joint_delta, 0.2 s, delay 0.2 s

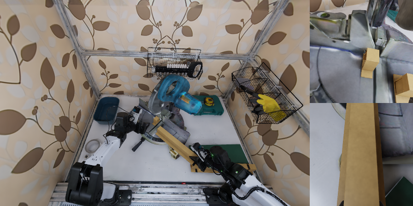R joints 35 37 22 -26 -9 -8, 183 -144 115, 52 56 -64, 73 -68 0, 30. L joints -10 80 48 -3 28 5, 377 154 181, 64 -60 -48, -59 -78 19, 94. Camera -92 96 909, 65 -2 -76, -1 -100 2

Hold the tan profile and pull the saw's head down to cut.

R500500485522499500535 L500500500500500500501
